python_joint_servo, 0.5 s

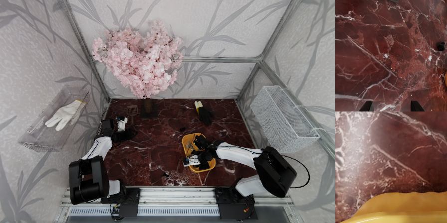R joints 39 84 38 -35 -17 -60, 157 -112 31, -8 32 -94, 98 19 -2, 15. L joints 14 78 42 -20 40 -5, 324 267 124, 54 -54 -65, -10 -80 59, 33. Camera -115 61 880, 63 -1 -77, 0 -100 1
right.servo_j([0.689, 1.472, 0.669, -0.617, -0.296, -1.055])
right.gripper.move(0.015)
left.servo_j([0.239, 1.367, 0.727, -0.354, 0.706, -0.092])
left.gripper.move(0.033)

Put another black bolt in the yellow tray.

right.servo_j([0.677, 1.465, 0.670, -0.612, -0.338, -1.061])
right.gripper.move(0.000)
left.gripper.move(0.034)
